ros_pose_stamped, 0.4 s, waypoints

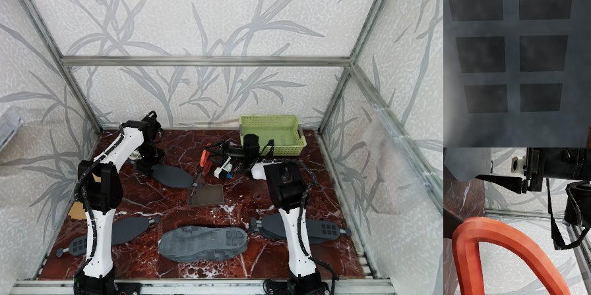R 484 -6 133, 13 99 -2, -7 3 100, 56. L 443 219 72, -1 -2 -100, 92 -39 0, 65. Camera -124 -59 888, 64 0 -76, 0 -100 0
right_pose: {position: {x: 0.4838, y: -0.0063, z: 0.1331}, orientation: {x: 0.021, y: 0.714, z: 0.696, w: 0.071}}
right_gripper: {position: 0.0564}
left_pose: {position: {x: 0.4428, y: 0.2186, z: 0.0724}, orientation: {x: 0.832, y: 0.554, z: -0.007, w: 0.006}}
left_gripper: {position: 0.0647}

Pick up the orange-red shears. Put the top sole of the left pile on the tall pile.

right_pose: {position: {x: 0.4903, y: -0.0077, z: 0.1120}, orientation: {x: 0.042, y: 0.709, z: 0.702, w: 0.059}}
right_gripper: {position: 0.0154}
left_pose: {position: {x: 0.4435, y: 0.2201, z: 0.0663}, orientation: {x: 0.831, y: 0.556, z: -0.002, w: -0.001}}
left_gripper: {position: 0.0237}
